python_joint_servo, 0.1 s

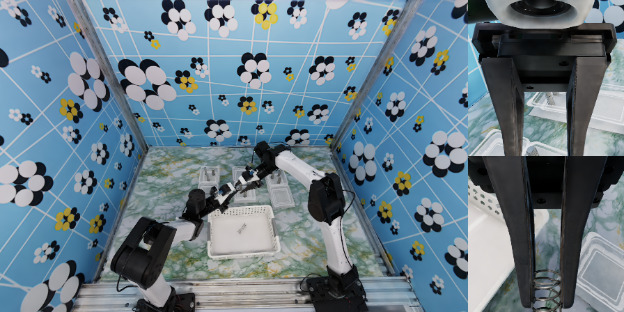R joints 23 130 115 -68 -57 -100, 372 5 159, -27 80 -54, 85 46 26, 34. L joints -26 98 35 56 33 19, 351 32 174, 51 -86 -11, -84 -47 -26, 15. Camera -74 84 878, 66 -7 -75, -10 -99 1
right.servo_j([0.405, 2.274, 2.006, -1.185, -0.994, -1.750])
right.gripper.move(0.034)
left.servo_j([-0.456, 1.706, 0.615, 0.984, 0.576, 0.333])
left.gripper.move(0.015)

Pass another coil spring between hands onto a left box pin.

right.servo_j([0.382, 2.279, 2.046, -1.257, -0.997, -1.790])
right.gripper.move(0.035)
left.servo_j([-0.452, 1.705, 0.617, 0.980, 0.574, 0.334])
left.gripper.move(0.000)
